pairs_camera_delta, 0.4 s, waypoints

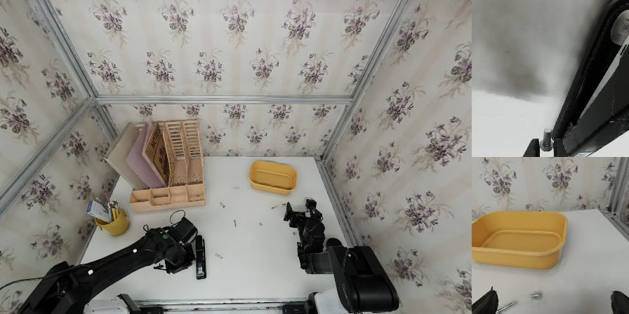R 268 207 858, 6 -58 81, 99 11 1, 88. L -178 403 759, 19 68 71, 90 -41 15, 9. Camera 883, 2 -68 -73

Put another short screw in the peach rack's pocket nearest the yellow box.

R: position x=+0 y=+0 z=+0 | L: position x=-19 y=-78 z=+21 rotation rx=+5.0 ry=-0.2 rz=+4.0 grip=-4
